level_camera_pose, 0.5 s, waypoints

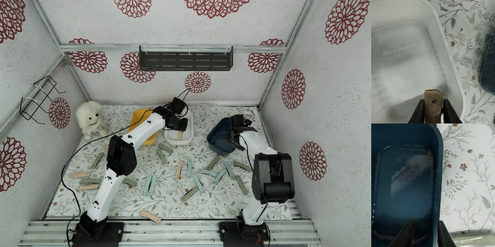R 273 786 522, 22 88 43, 80 9 -60, 31. L -12 773 612, 32 86 40, 92 -19 -33, 22. Camera 879, 1 77 64, 100 -1 0
R568696381522588543580509440031 L497693403532586540592481467022

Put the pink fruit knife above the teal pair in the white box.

R570695380525587543578508439032 L498689404534584543592479467000
